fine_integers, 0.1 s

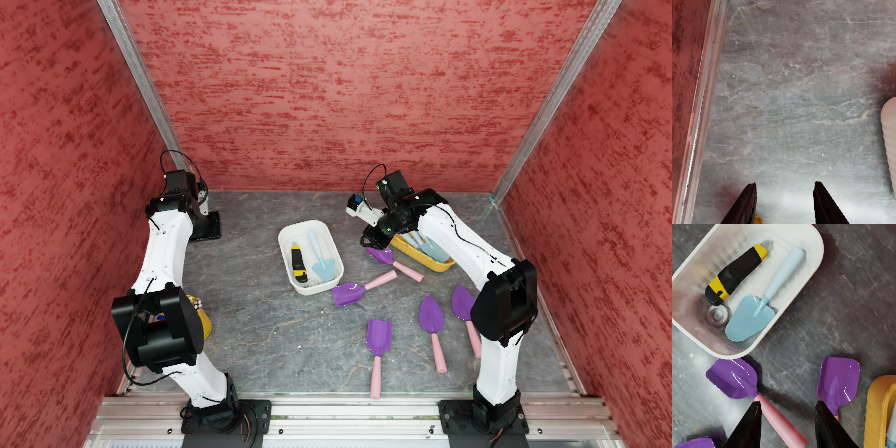R 401 -36 181, 26 42 -87, 85 -53 0, 32. L 402 393 196, 44 8 -89, 18 -98 0, 36. Camera -125 62 887, 63 -1 -78, 0 -100 2
40128,-3595,18137,-24669,-13597,-6473,3214,40160,39295,19604,-30070,-2673,-7138,3623

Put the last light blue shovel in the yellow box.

40109,-3570,17756,-24696,-13597,-6396,3294,40157,39291,19623,-30061,-2698,-7116,3700
